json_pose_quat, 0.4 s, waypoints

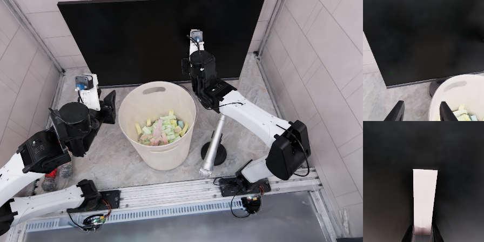R 414 -139 365, 100 -1 -9, -1 -100 2, 16. L 224 150 395, 96 -22 -19, -23 -97 -2, 40. Camera -181 -44 881, 51 -3 -86, -10 -99 -2
{"right": {"position": [0.414, -0.139, 0.365], "rotation": [0.009, 0.739, 0.003, 0.674], "gripper": 0.016}, "left": {"position": [0.224, 0.150, 0.395], "rotation": [0.067, 0.765, -0.096, 0.633], "gripper": 0.040}}

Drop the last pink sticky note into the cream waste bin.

{"right": {"position": [0.393, -0.139, 0.368], "rotation": [0.006, 0.740, 0.000, 0.673], "gripper": 0.008}}
